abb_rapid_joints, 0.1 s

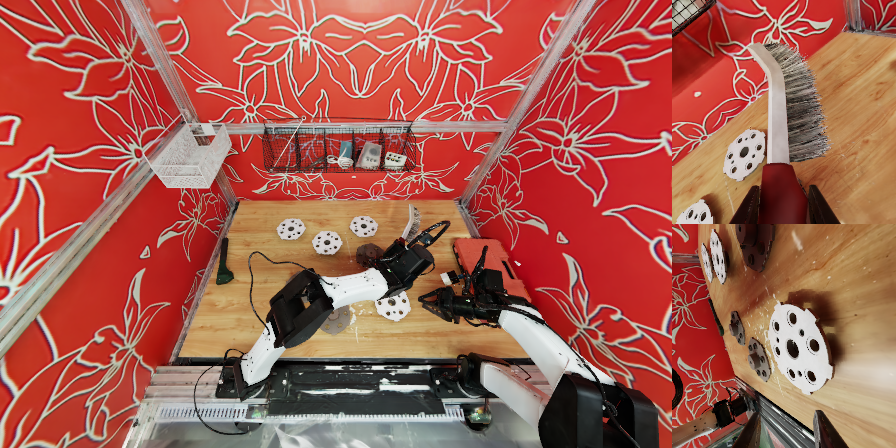R joints -12 62 27 -41 -52 19, 199 -210 101, 32 74 -59, -25 -53 -81, 36. L joints -62 125 93 0 -43 9, 371 -153 166, 89 -23 -39, -41 -78 -48, 30. Camera -60 64 791, 64 1 -76, 0 -100 -1
T_ROB_R: MoveAbsJ [-11.7,61.9,26.7,-41.4,-51.8,19.0], vmax, fine, tool0;
T_ROB_R: g_MoveTo 35.7;
T_ROB_L: MoveAbsJ [-62.5,124.9,93.5,0.3,-42.5,9.4], vmax, fine, tool0;
T_ROB_L: g_MoveTo 30.0;

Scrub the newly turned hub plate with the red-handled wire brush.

T_ROB_R: g_MoveTo 35.8;
T_ROB_L: MoveAbsJ [-61.3,131.8,99.2,-1.9,-40.1,-0.9], vmax, fine, tool0;
T_ROB_L: g_MoveTo 0.0;
